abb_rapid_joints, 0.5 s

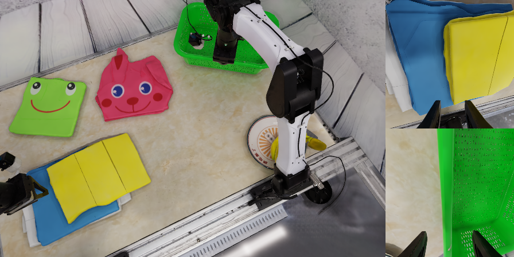R joints 2 121 113 -72 9 -54, 454 -320 137, 20 -15 -97, 79 -56 25, 55. L joints 20 93 74 -77 14 17, 258 350 123, -1 -27 -96, 5 -96 27, 30. Camera 4 2 809, 34 -15 -93, -42 -91 0
T_ROB_R: MoveAbsJ [2.0,120.9,113.4,-71.7,8.6,-54.1], vmax, fine, tool0;
T_ROB_R: g_MoveTo 54.9;
T_ROB_L: MoveAbsJ [19.6,93.0,73.6,-77.3,14.2,17.4], vmax, fine, tool0;
T_ROB_L: g_MoveTo 29.6;

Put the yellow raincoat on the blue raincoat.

T_ROB_R: g_MoveTo 55.1;
T_ROB_L: MoveAbsJ [15.3,92.3,66.0,-68.1,14.7,9.1], vmax, fine, tool0;
T_ROB_L: g_MoveTo 40.1;
